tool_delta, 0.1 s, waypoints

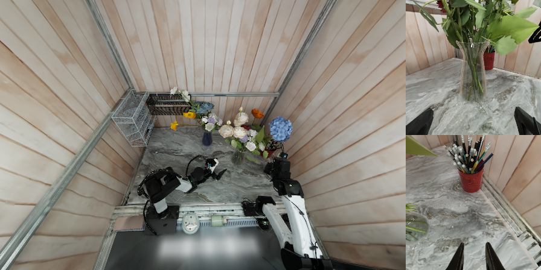R 437 684 320, 39 64 66, 86 1 -51, 23. L 120 730 354, 83 2 55, 56 0 -83, 93. Camera 897, 0 77 64, 100 -1 0

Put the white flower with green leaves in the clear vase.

R500500500499499500501 L501500501500500500501
